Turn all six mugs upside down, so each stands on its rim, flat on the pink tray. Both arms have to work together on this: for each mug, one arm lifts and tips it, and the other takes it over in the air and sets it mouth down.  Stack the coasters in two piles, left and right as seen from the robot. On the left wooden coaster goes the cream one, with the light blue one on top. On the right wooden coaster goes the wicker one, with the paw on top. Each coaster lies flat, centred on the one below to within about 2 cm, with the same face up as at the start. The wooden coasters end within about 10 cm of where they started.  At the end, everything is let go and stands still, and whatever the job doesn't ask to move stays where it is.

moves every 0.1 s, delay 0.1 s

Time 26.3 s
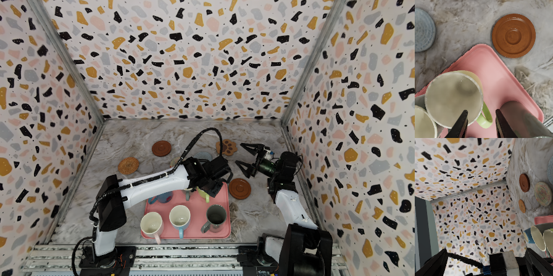C549 R535657366419505559488597477091 L509687342523593529578500438032

L505493505502498498500
L504494504501498498500
L502497502
hold
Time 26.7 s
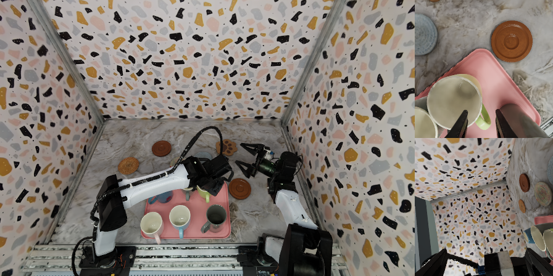C549 R535657366419505559488597477091 L510685343525592531579499439032

hold
hold
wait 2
L500515501
L500530502
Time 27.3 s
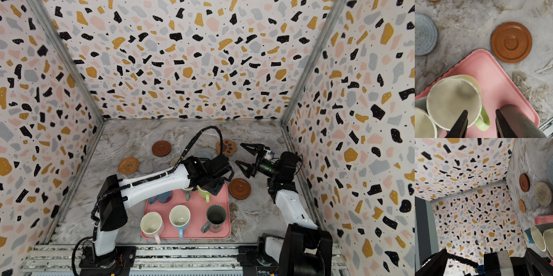C549 R535657366419505559488597477091 L510685344525592531579499439032

L499533502
L499537503
L501534505
L501529505
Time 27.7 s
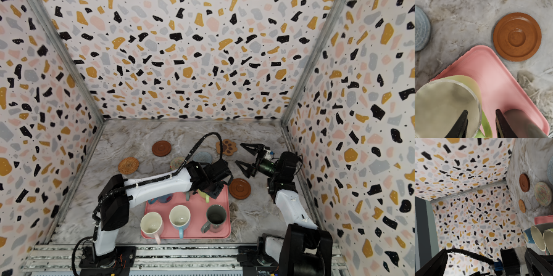C549 R535657366419505559488597477091 L510694344524592531579500439032

L500526504
L500518504
L499513504
L497511502500500501467
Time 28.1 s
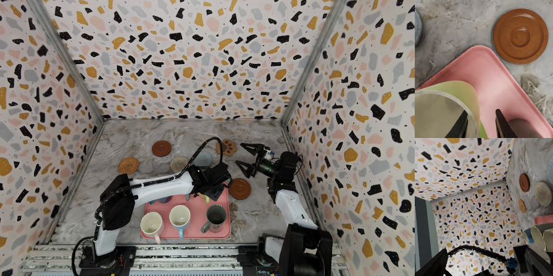C549 R535657366419505559488597477091 L511699344525591531579499439032

L495511502500500501467
L495510500499500501488
L494511500499500502492
L494511500499500502492
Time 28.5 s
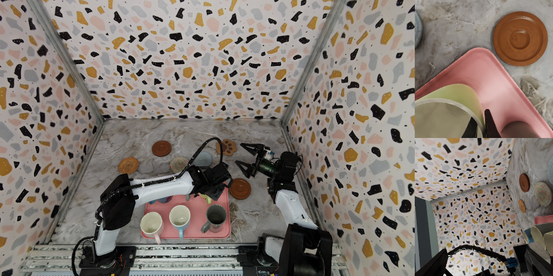C549 R535657366419505559488597477091 L512700345526591532580499439009

L494511500499501502492
L495495500
L495480500
L495466500
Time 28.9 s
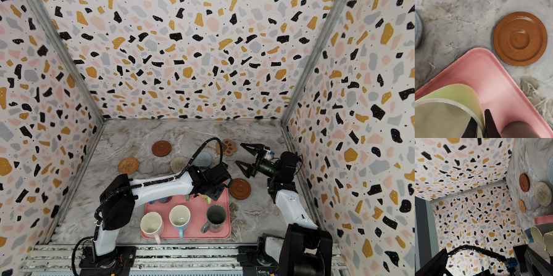C549 R535657366419505559488597477091 L512700345526591532580499439009

L496466501
L497454502501499497492
L494449502501498494492
L493440501500497492492
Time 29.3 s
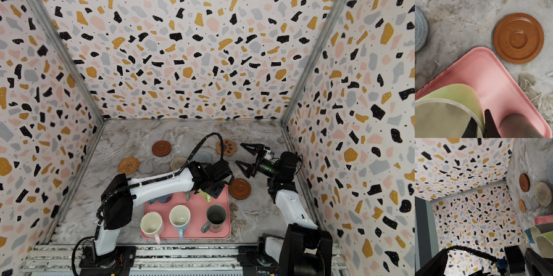C549 R535657366419505559488597477091 L511695344523593530580500440009

L491434503501494485492
L488430504501491478492
L484432504501489473492
L484436504501489471492
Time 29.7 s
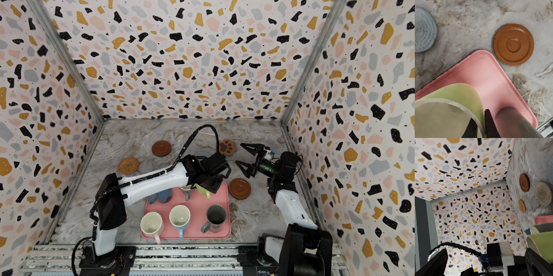C549 R535657366419505559488597477091 L509685345529591529583491444009

L488442505501489469492
L494445506502490468492
L497445506502491466492
L498442507503492464492
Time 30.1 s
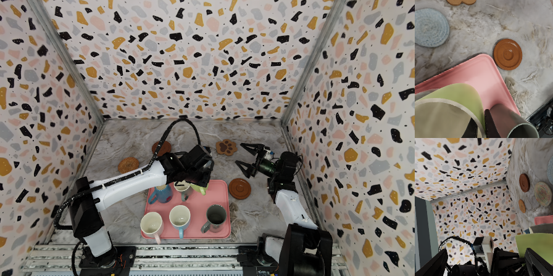C549 R535657366419505559488597477091 L501677346543585530586472456008

L498438508505493463492
L499436508506494462492
L499435508507495461492
L500434507508497460492
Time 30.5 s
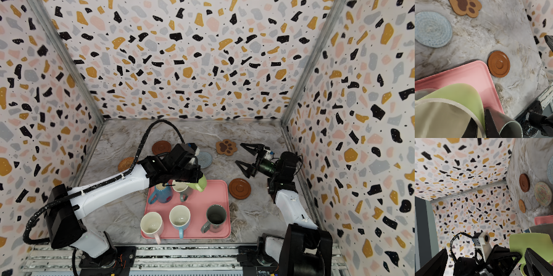C549 R535657366419505559488597477091 L496673348557575534582452467008

L499433507510498459492
L499431507511499459492
L499429507513500458492
L498427507514502458492
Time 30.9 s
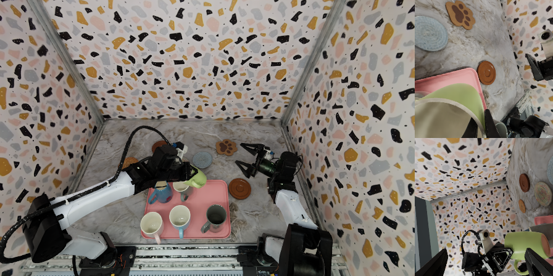C549 R535657366419505559488597477091 L491669350571559538569432475008

R486500497500493499500 L496427506516503458492
R472500494500486499500 L494426505518505458492
R461500492500481499500 L493425503521507458492
R471499495500484499500 L498425499521507465492
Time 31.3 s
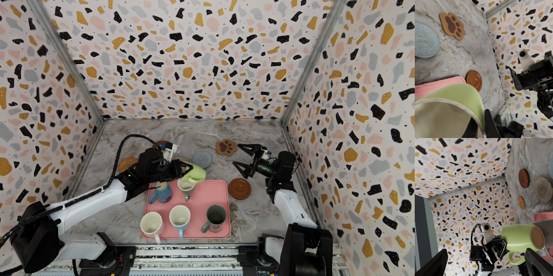C549 R530658365416505553490596475091 L487668354582539542551417479008

R485496498502491499500 L503425495521507473492
R496495500502496499500 L507426492521508479492
R484496498502490499500 L499429493522508475492
R471496495502484500500 L491436495523508473492
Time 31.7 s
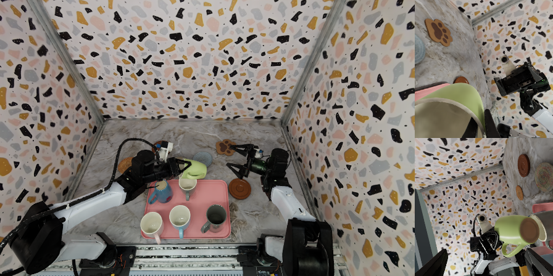C549 R525658364411506545493596473091 L486663356587525543537410476008

R462496493502481500500 L486440496524508471492
R468496493502483500500 L490442495524508474492
R474493496504488500500 L495442492524509477492
R479491498504491500500 L496443489523509481492
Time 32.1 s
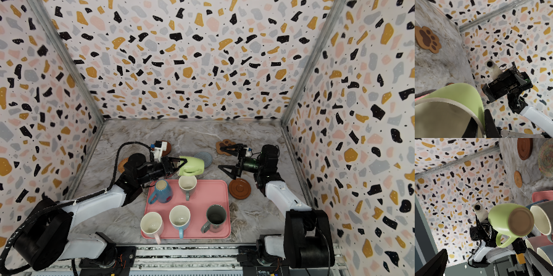C549 R515659362405507531497596471091 L482662358590508543522407471008

R480493499504493500500 L495445489523508483492
R483494501504495500500 L495449489521506485492
R486495503504496500500 L495454489520505487492
R488494504503497500500 L496458489518505488492
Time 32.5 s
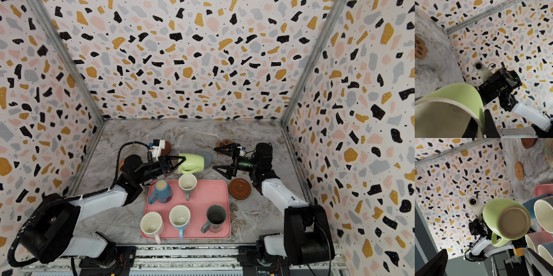C549 R509659360403506524499596471091 L481658358592497540513407465008

R489494505503498500500 L495459490518505489492
R489493504503498500500 L495460491518504489492
R489495504503498501500 L494461491518504490492
R492495505503499501500 L495461490517503491492
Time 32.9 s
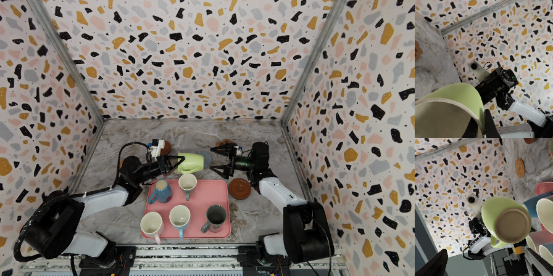C549 R505659360402506521500596472091 L480658358592492538508408462008

R495495506 L496462490516503491492
R497495505 L497463490516503492492
R497495505 L498464490515502493492
R497496505 L497465491515502493492
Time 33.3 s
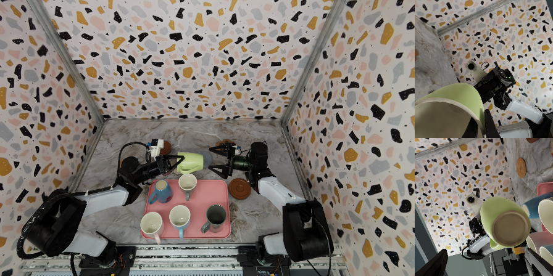C549 R504658360402506521500596473091 L480657358592490537506408461008

R497496504 L497465491515502493492
R498496504 L497466491514502493492
R499496503 L497470493512501494492
R499497501 L498475495510500495492
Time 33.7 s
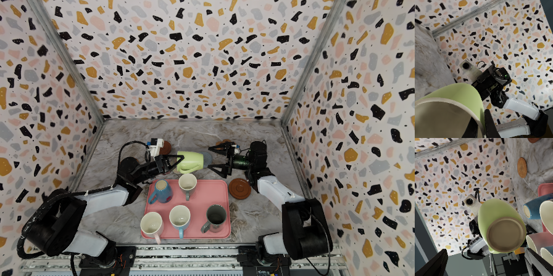C549 R504658361402505521500597474091 L479653357593486535502410456008

L498479496508500496492
L498484498506499497492
L499490500503499499492
L500495502
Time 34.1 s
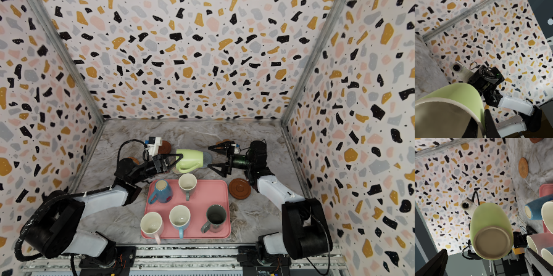C549 R504657361402505521500597474091 L479649355593480533499413450008

L500499503
L501501503
L500503503
L500503503
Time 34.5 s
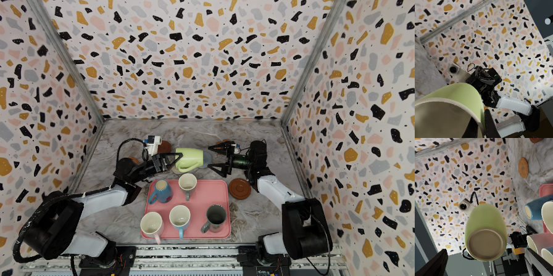C549 R504657361402505521500597474091 L479647355592479532498414449008

L500503502
L500503502
L500502501
hold
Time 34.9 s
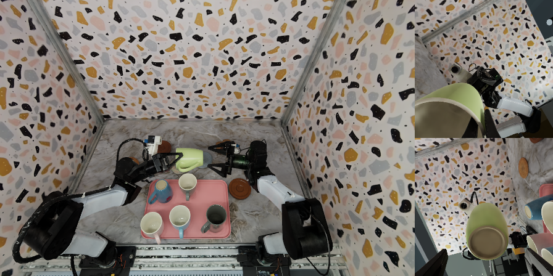C549 R504657361402505521500597474091 L479648356592480533499413450008

hold
hold
hold
R487501499
R474501498500498500500
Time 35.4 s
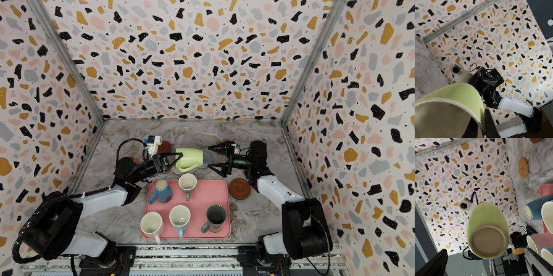C549 R503657361402505521500597474091 L479648356592481534500413450008

R462501498500498501500
R459499501500499502500
R472497504
R478495506502502502500
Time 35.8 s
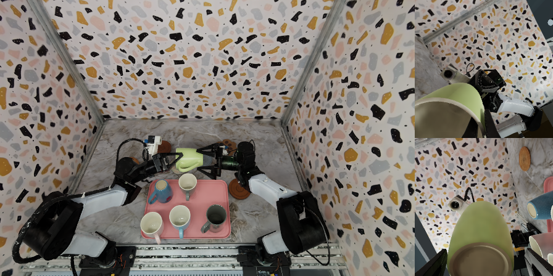C549 R491659358401506515502596472091 L479648356592481534500413450008

R480494506502503502500
R482494506502503502500
R484496503
R492496504502502501500
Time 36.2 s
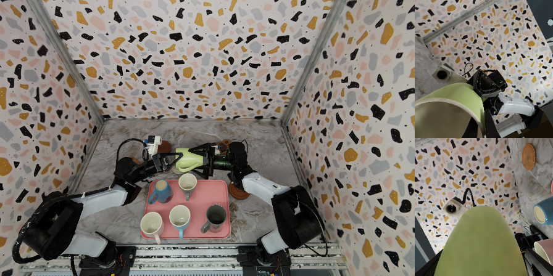C549 R484659359401505515501596472091 L479648356592481534500413450008

R497496505502502501500
R499495505502502501460
R500496504502501501460
R500499502501501500460
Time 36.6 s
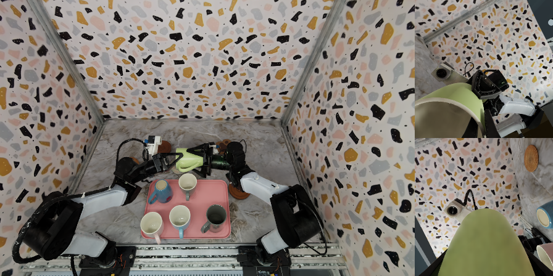C549 R483658359402505517500596473081 L479648356592481534500413450008

R500499502501500500460
R500498502501500500460
R500498502 L500500500501500499524
R500499502 L500499499501501499524
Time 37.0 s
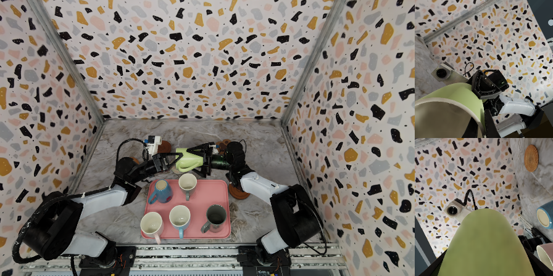C549 R483658360402505517500596473081 L479648356592481534500413450010

L501500499500501500519
R500497499 L501506501
R500497499 L501506501497501501500
R500497499 L501506501497501501500
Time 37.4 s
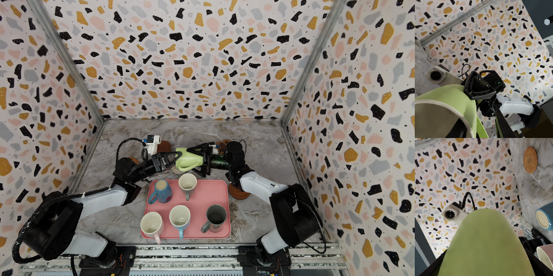C549 R483659360402505518500596472081 L479646356592478533499415448031

R500497499 L486506500497501501500
R500497499 L471506500497500501500
R500497499 L459507499497500501500
R501499499 L456512491491501502500
R500500498 L460520483483503503500
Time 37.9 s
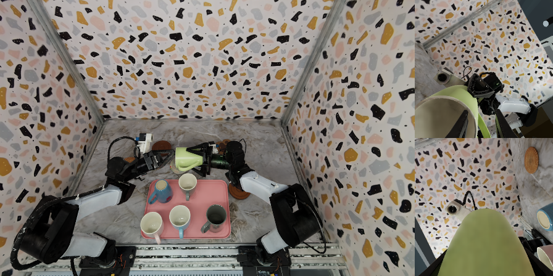C549 R482658360402505518500596473081 L469644357591477535499416446032

R505502496504504495490 L474533477473506504500
R510505494507507488490 L484543479465507504500
R516507493510509482490 L491550482459507503540
R518506491512510478490 L491555486456506503540
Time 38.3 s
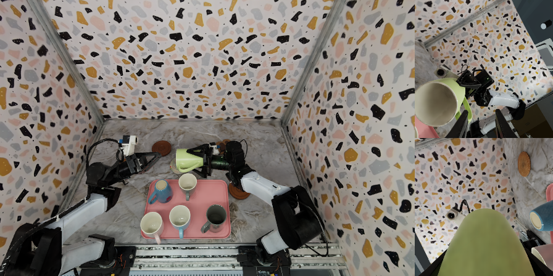C549 R484660360403512521506596474081 L459641350592479535499412452041

R517509492513508476490 L490556486454504502540
R516511494512506474490 L489555486454504501521
R517512495512504473490 L493551490461503501511
R518511494511502472490 L497546496469503501500
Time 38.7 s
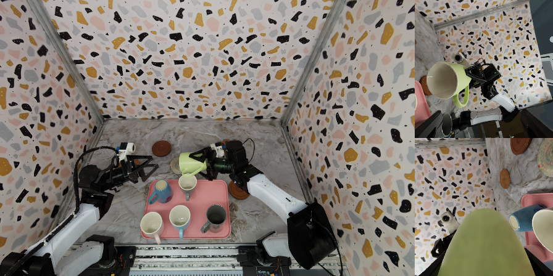C549 R488663357409531529527595483081 L455645345592489537498403474091

R518510492511500472490 L500543500475502501500
R517508491511498473490 L500539501479502501500
R517507490511496473490 L500536502481501501500
R518507490510495473490 L500534502483501501500
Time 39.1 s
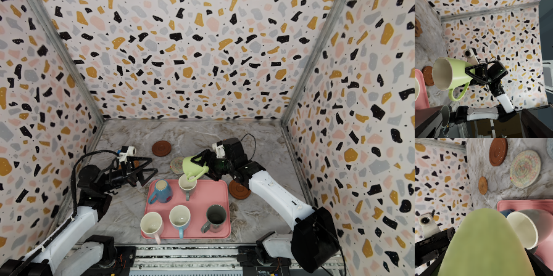C549 R493667356422554533555583493081 L454649344593493536498401486091

R518506490509493473490 L500529502485501501500
R517507491508492473490 L500520501489500501500
R517510491507491473490 L500509500494500501500
R517514492505490472490 L500504499
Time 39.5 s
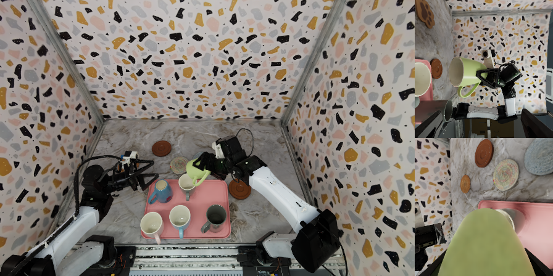C549 R496667354433567533572570504081 L454656344593499536499400498091

R518516491503489472490
R518515492503488472490
R518513491503487473490 L500497499
R518513490502487473490 L500497499
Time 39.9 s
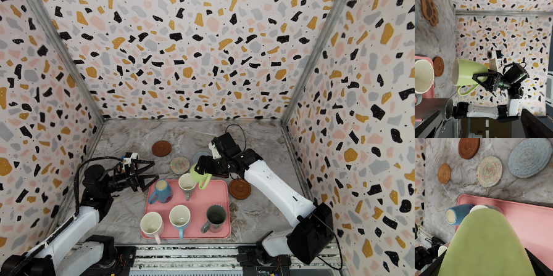C549 R500669353449580530586549516081 L454657344593500536500400501091

R518513490501486473490 L500497500
R519512490500486473490
R517510491499490480490
R517509491499491481490
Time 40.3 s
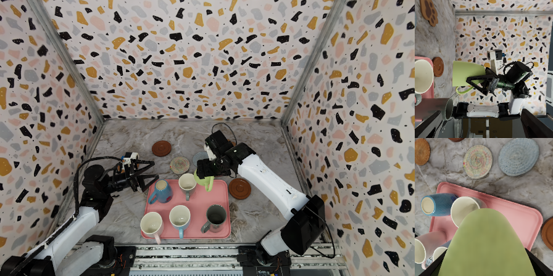C549 R502672351464590526591528530081 L454657344593500536500400500091

R517509490498490481490
R515508491498491482490
R515509491498490481490
R517509490497489480490
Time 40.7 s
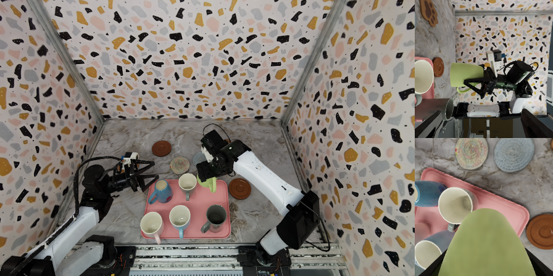C549 R504673350475594524591514540081 L454657344593500536500400500091

R517508491497490481490
R515507492497493486490
R514506492497497490490
R512504492497499492490
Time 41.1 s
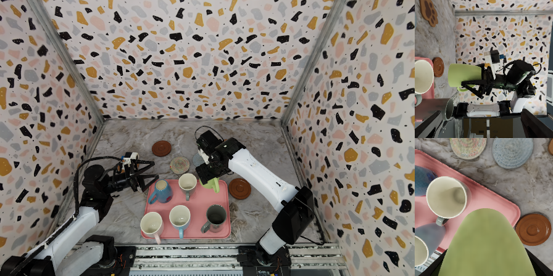C549 R506674350484596522587503550081 L454657344593500536500400500091

R510504493497501494490
R510504493497501494490
R509504493497501495490
R508503494497501496490
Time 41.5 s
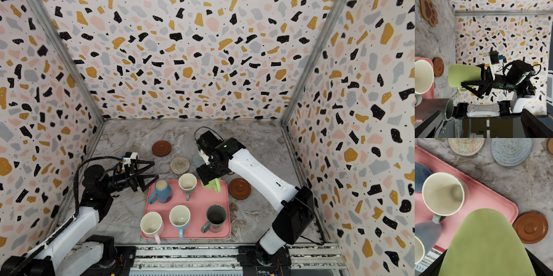C549 R507674349486597521587502550081 L454657344593500536500400500091

R505502496498501497490
R503502497
hold
hold
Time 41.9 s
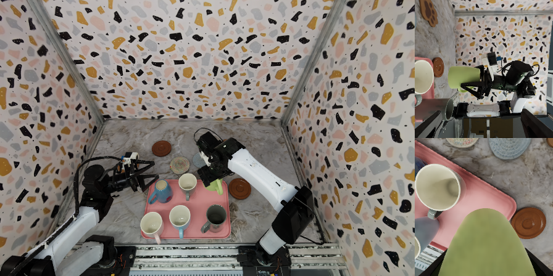C549 R508675348489598519587500550081 L454657344593500536500400500091

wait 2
R500513501
R500526501
R500538501
R500542501
R497541503501501502490
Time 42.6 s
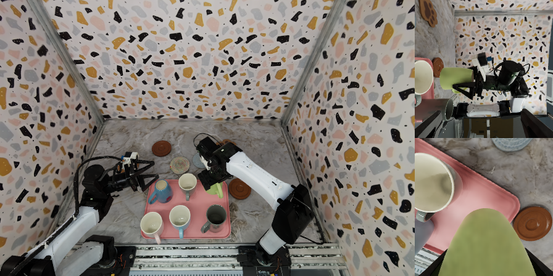C549 R509683347492598516587499550081 L454656344593500536500400499091

R495541505503500503490
R495542506503500503490
R495541506503500503490
R495539506502500503490
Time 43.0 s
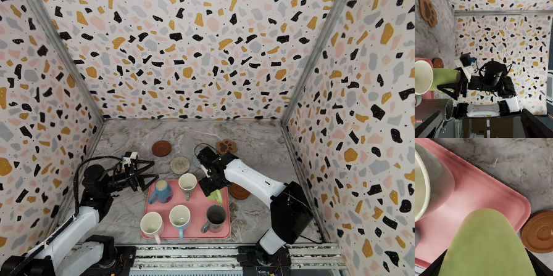C549 R509696346492598516587499550081 L454656344593500536500400499091

R495532506502500502490
R496526505502500502490
R497519504
R499515502
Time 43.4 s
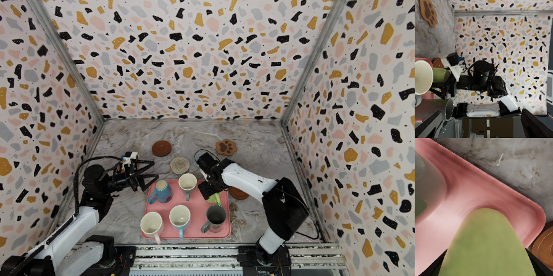C549 R508705347491598517587499550081 L454656344593500536500400499091

R500512500
R501510499
R502509499500500500514
R502508498500500500512
